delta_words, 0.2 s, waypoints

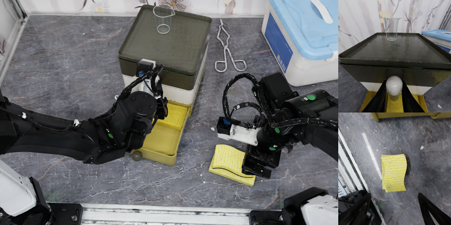R 191 675 293, -21 97 8, 35 0 94, 94. L -47 603 457, 22 21 95, 97 2 -23, 29. Camera 773, -1 85 52, 100 1 0

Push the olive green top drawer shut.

R right 2 down 2 near 3 tipnear 1 tipright 1 open 1 L right 8 near 3 tipnear 1 cw 2 close 5
